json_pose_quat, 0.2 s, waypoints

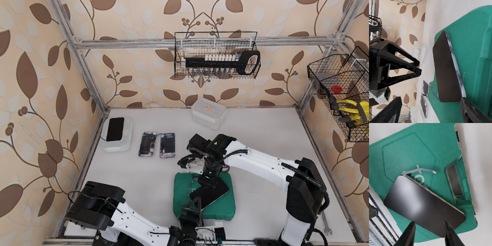R 193 -15 126, 1 11 -99, 95 -30 -3, 39. L 95 13 117, 91 -32 -27, -33 -14 -94, 74. Camera -176 18 893, 66 7 -75, 7 -100 -4
{"right": {"position": [0.193, -0.015, 0.126], "rotation": [0.044, -0.806, -0.589, -0.037], "gripper": 0.039}, "left": {"position": [0.095, 0.013, 0.117], "rotation": [0.288, -0.535, 0.591, -0.531], "gripper": 0.074}}

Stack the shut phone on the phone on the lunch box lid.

{"right": {"position": [0.204, -0.075, 0.148], "rotation": [0.044, -0.805, -0.589, -0.060], "gripper": 0.079}, "left": {"position": [0.108, 0.009, 0.114], "rotation": [0.176, -0.671, 0.586, -0.419], "gripper": 0.092}}
